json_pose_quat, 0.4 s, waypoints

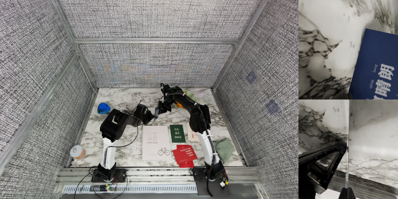R 406 -19 79, -13 45 -88, -15 -89 -43, 1. L 415 28 11, 45 -64 -62, 21 -59 78, 0. Camera -128 68 889, 64 -1 -77, -1 -100 0
{"right": {"position": [0.406, -0.019, 0.079], "rotation": [0.227, -0.969, 0.058, 0.079], "gripper": 0.001}, "left": {"position": [0.415, 0.028, 0.011], "rotation": [0.405, 0.877, 0.197, 0.167], "gripper": 0.000}}

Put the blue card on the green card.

{"right": {"position": [0.402, -0.027, 0.118], "rotation": [0.238, -0.967, 0.049, 0.079], "gripper": 0.000}, "left": {"position": [0.444, 0.029, 0.041], "rotation": [0.426, 0.859, 0.195, 0.205]}}
